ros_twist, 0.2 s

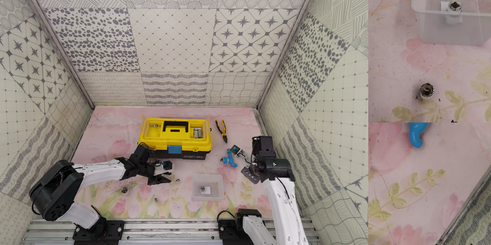R 186 -344 196, 42 -20 -89, 60 -68 44, 54. L 203 19 68, -1 -77 -64, -100 1 0, 35. Camera -140 -52 873, 65 -1 -76, 0 -100 0

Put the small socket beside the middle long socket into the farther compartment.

right_twist: {linear: {x: 0.000, y: 0.000, z: 0.000}, angular: {x: 0.00, y: 0.00, z: 0.00}}
right_gripper: {position: 0.054}
left_twist: {linear: {x: 0.001, y: -0.006, z: -0.007}, angular: {x: 0.00, y: 0.00, z: 0.00}}
left_gripper: {position: 0.036}
